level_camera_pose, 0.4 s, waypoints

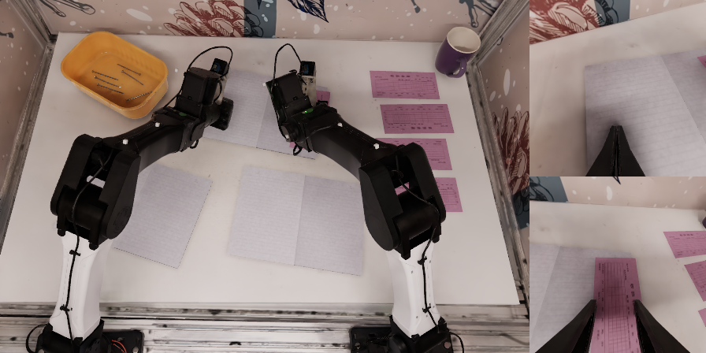R 130 807 522, 25 71 66, 97 -16 -20, 46. L -77 836 552, 27 69 67, 93 0 -38, 0. Camera 854, 3 92 40, 100 -3 0
R532702381525571566597484480046 L481709388527569567593500462000

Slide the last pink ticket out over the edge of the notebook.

R527710381522571567598484485046 L480711387526571565593500462000
